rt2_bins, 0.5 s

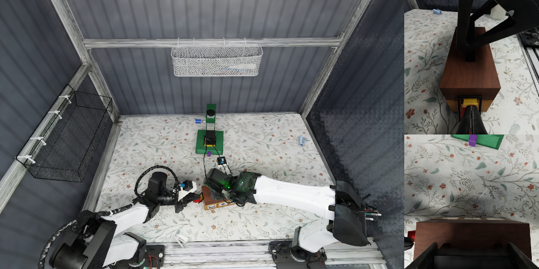R 219 -30 135, 53 10 -84, 18 -98 0, 80. L 193 77 87, 15 -91 -39, -98 -18 2, 0. Camera -122 54 880, 63 -1 -77, -2 -100 -1

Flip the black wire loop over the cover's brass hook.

0 128 128 128 128 128 128 150 128 128 128 127 127 127 255
